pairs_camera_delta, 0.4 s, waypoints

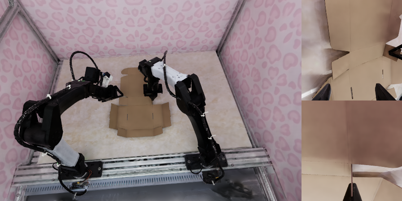R 10 -11 943, -1 64 77, 100 -3 4, 1. L -184 -24 894, 56 15 81, 82 -21 -53, 62. Camera 857, 0 -50 -86

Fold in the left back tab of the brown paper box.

R: position x=+6 y=+2 z=+5 rotation rx=+1.2 ry=+0.6 rz=-1.7 grip=-1 | L: position x=+3 y=+5 z=+17 rotation rx=-1.7 ry=+2.1 rz=-4.1 grip=-1
